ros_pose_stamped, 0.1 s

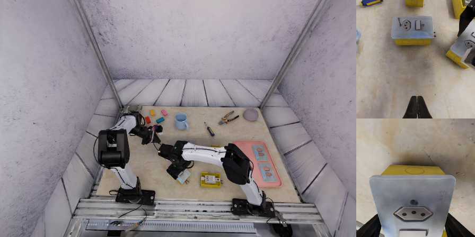R 143 84 54, 0 -1 -100, 79 -61 1, 75. L 286 220 124, 2 -71 -70, -100 -3 0, 0. Camera -186 57 890, 65 6 -76, 9 -100 0
right_pose: {position: {x: 0.1428, y: 0.0842, z: 0.0535}, orientation: {x: 0.897, y: 0.443, z: 0.000, w: 0.004}}
right_gripper: {position: 0.0754}
left_pose: {position: {x: 0.2862, y: 0.2204, z: 0.1245}, orientation: {x: 0.663, y: -0.640, z: 0.277, w: 0.270}}
left_gripper: {position: 0.0000}

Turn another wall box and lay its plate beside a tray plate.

right_pose: {position: {x: 0.1416, y: 0.0824, z: 0.0535}, orientation: {x: 0.757, y: 0.653, z: -0.003, w: 0.004}}
right_gripper: {position: 0.0630}
left_pose: {position: {x: 0.2862, y: 0.2201, z: 0.1246}, orientation: {x: 0.663, y: -0.640, z: 0.277, w: 0.271}}
